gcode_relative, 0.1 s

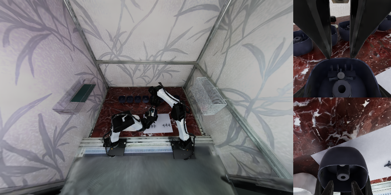R 325 -49 131, -13 6 -99, -34 -94 -1, 22. L 288 -36 87, 90 -32 -31, -34 -94 -2, 84. Camera -140 32 867, 63 0 -78, 3 -100 2

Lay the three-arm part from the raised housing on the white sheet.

T1 G91 G1 X0.0 Y0.0 Z0.0 A0.0 B0.0 C0.0 S22.1
T2 G91 G1 X0.2 Y0.0 Z-0.3 A0.0 B0.0 C0.0 S77.5
